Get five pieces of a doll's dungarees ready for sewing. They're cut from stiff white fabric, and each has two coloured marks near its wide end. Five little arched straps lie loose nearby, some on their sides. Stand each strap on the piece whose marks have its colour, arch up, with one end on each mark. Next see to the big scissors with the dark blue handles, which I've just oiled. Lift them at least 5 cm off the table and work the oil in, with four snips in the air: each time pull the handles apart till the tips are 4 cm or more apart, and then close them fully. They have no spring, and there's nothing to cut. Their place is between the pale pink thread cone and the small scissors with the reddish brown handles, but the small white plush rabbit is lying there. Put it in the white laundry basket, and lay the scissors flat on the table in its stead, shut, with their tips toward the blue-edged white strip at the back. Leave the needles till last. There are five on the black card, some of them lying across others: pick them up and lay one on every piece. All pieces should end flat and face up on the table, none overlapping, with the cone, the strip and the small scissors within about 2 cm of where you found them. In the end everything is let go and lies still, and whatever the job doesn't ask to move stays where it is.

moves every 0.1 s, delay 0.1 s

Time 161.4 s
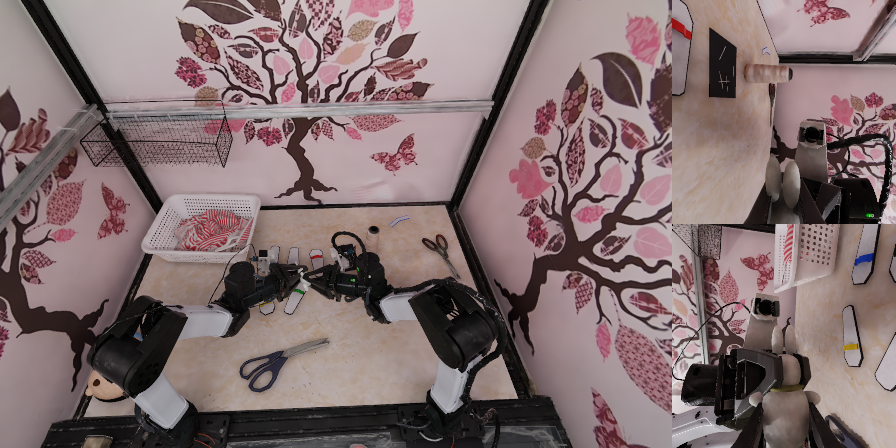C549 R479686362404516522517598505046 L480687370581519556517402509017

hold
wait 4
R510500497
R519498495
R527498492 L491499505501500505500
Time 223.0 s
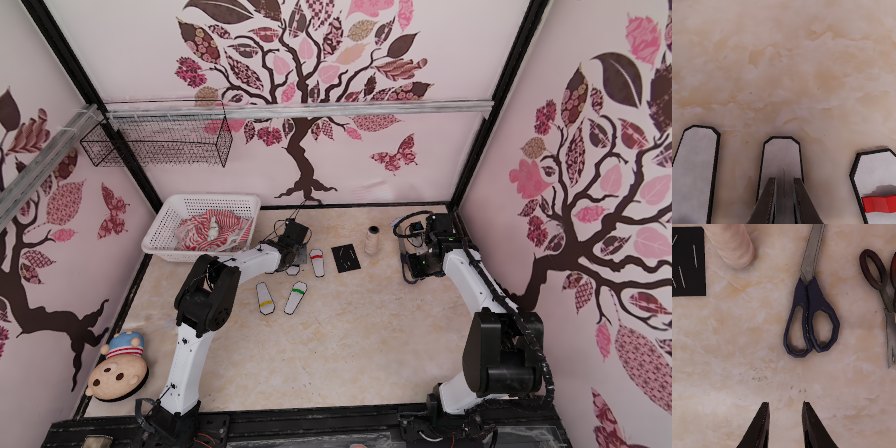C549 R559693375491591540597500523025 L464721409497580560600501503015

L499502498
L501487501501501499500
L502473504503501498500
L505458504504505498500
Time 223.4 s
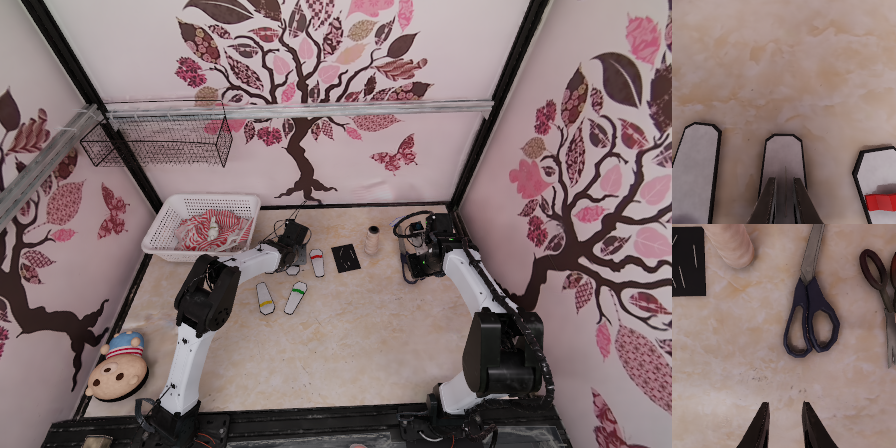C549 R559693375491591540597500523025 L463722408497581559600501503015

L509444504504510498500
L522440503505513498500
L534440502505514497500
L533452500505512497500
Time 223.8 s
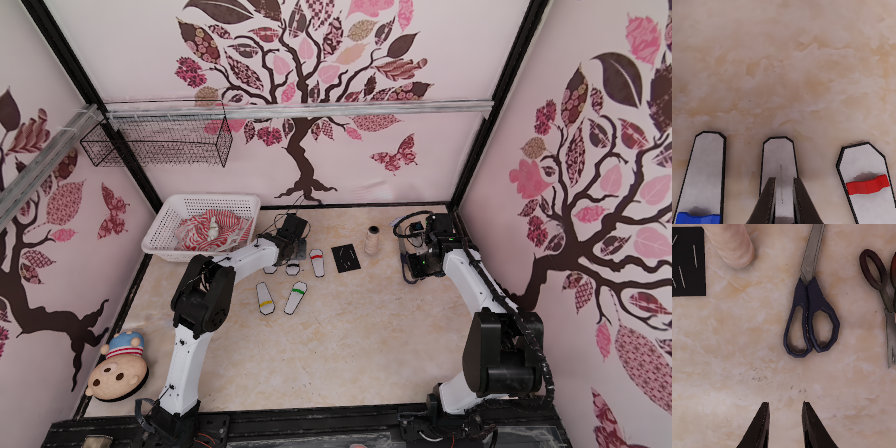C549 R559693375491591540597500523025 L466711410502580560600501496015

L539468495503513498500
L546482491501514499500
L543484493501512499500
L546495495501512499500
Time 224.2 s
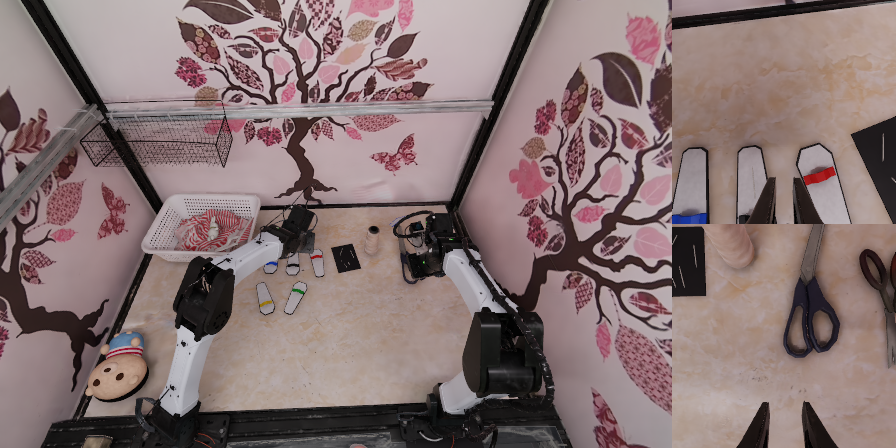C549 R559693375491591540597500523025 L477703410510578562599499485015

L545509494499512501500
L539515493497511502500
L540515493497508501500
L540510493498505501500
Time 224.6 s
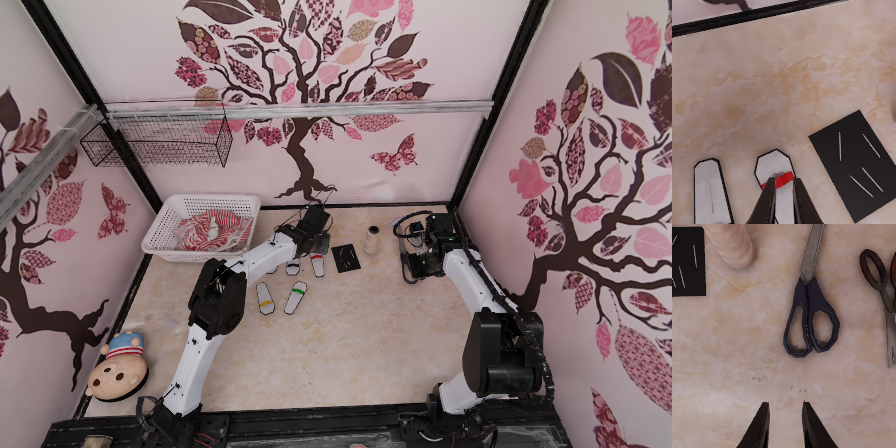C549 R559693375491591540597500523025 L488707409515579559597500475015

L538507495499503500500
L528505495
L519509496
L513510499
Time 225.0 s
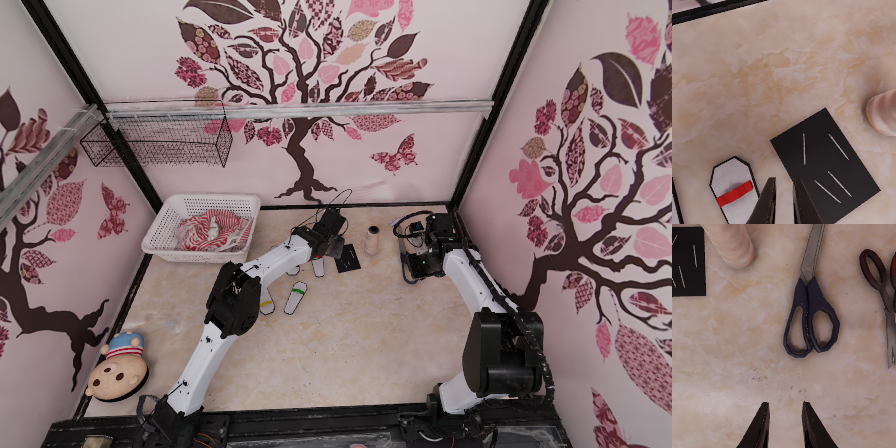C549 R559693375491591540597500523025 L499710408518580557596500471015

L512510502
L511509502
L511507501
L510504501
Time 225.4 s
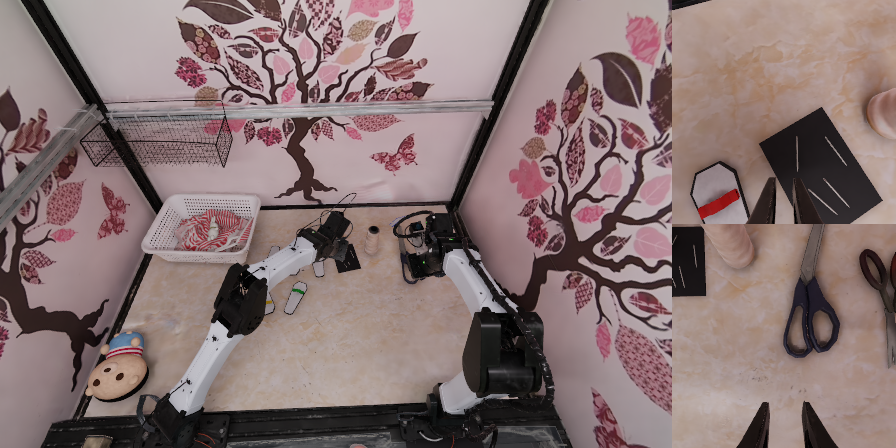C549 R559693375491591540597500523025 L500714409516581557596500472015

L512503500
L513504499
L513504499
L510503498
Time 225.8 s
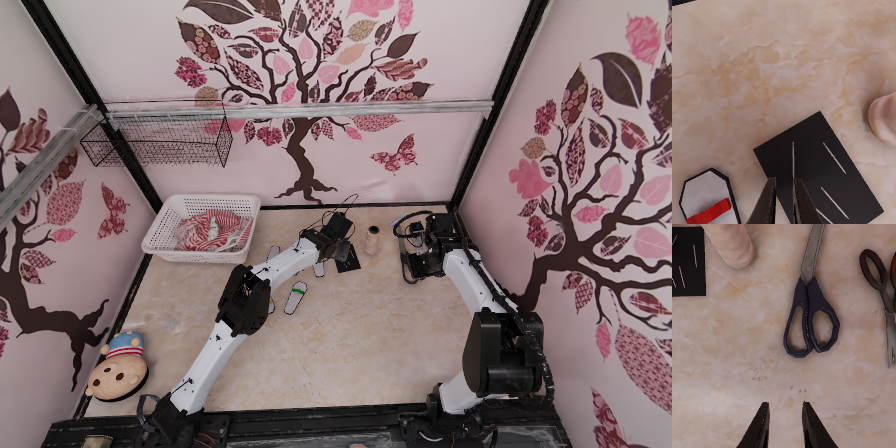C549 R559693375491591540597500523025 L502716410517580557596500472015

L507501498
L505499498
L505498499
L505498499
L505498499
L505499499
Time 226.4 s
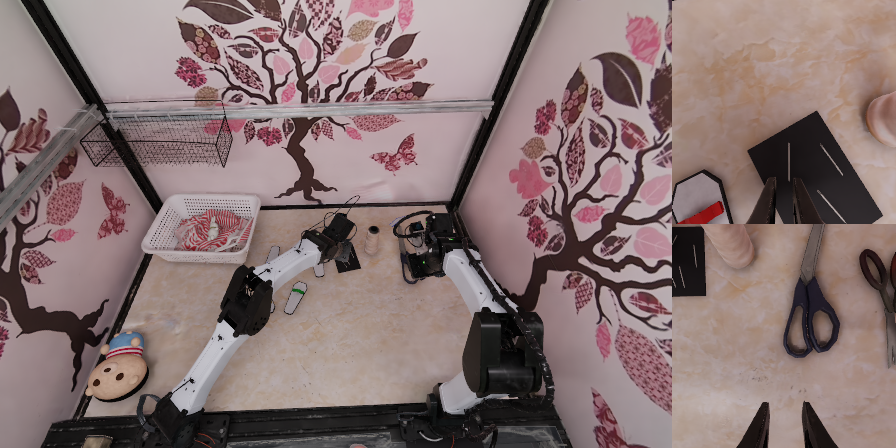C549 R559693375491591540597500523025 L503716410516580557596500472015

L504499499
L502500500
hold
hold
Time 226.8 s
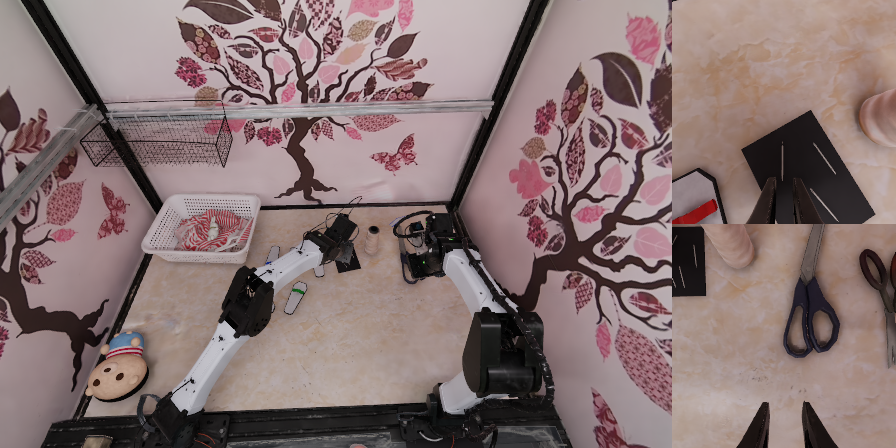C549 R559693375491591540597500523025 L504716409516580558596500473015

hold
L499505505
L499510507
L499513508500500500500
L500513507
L500509508
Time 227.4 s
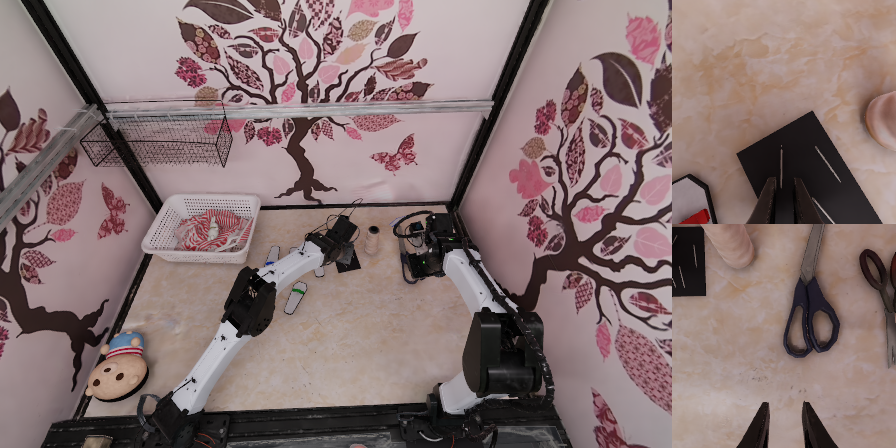C549 R559693375491591540597500523025 L505720410516581557596501473015

L499506508
L499504508
L498505508
L498506508
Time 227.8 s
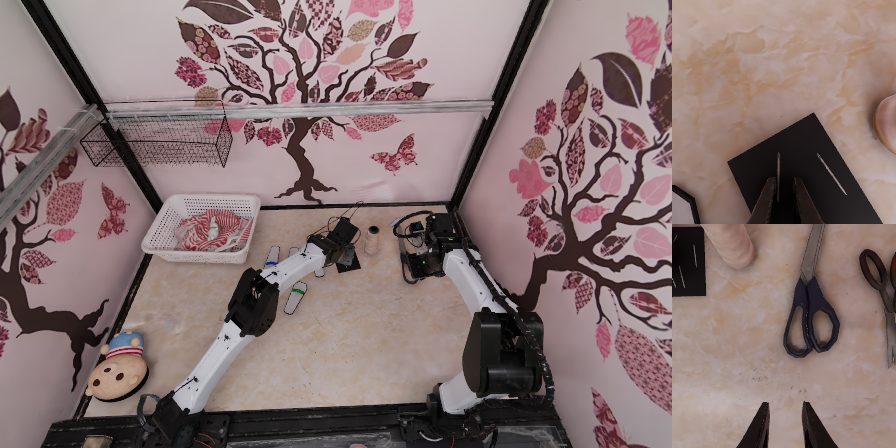C549 R559693375491591540597500523025 L506723411516580557596501473015

L497504507
L497503506
L496503504
L496502504
